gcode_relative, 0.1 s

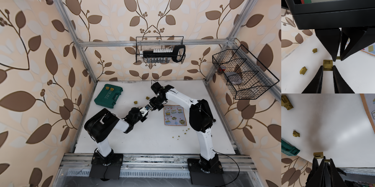R 345 23 100, -4 39 -92, -69 -68 -26, 13. L 343 65 87, 75 -52 -41, -65 -68 -33, 25. Camera -135 51 881, 63 7 -78, 7 -100 -4

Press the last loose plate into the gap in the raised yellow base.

T1 G91 G1 X0.6 Y0.2 Z0.1 A-0.1 B0.0 C0.2 S7.7
T2 G91 G1 X0.8 Y1.1 Z0.2 A0.1 B0.1 C0.4 S0.0
